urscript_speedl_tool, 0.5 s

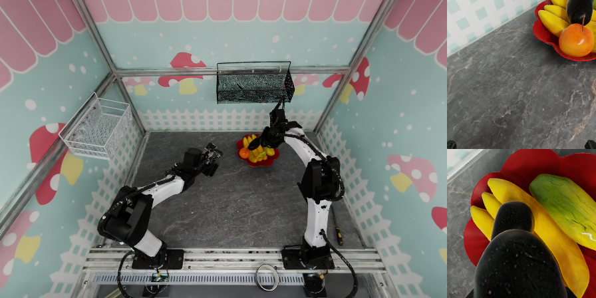R 218 729 657, -18 84 51, 82 41 -39, 51. L -66 735 540, 41 50 76, 80 19 -56, 84. Camera 890, 0 77 63, 100 0 0

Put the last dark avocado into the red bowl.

speedl(in_tool([-0.014, 0.037, 0.095, 0.08, 0.04, 0.12]), a=5) # right
rq_move(225) # right
speedl(in_tool([0.000, 0.000, 0.000, 0.00, 0.00, 0.00]), a=5) # left
rq_move(21) # left
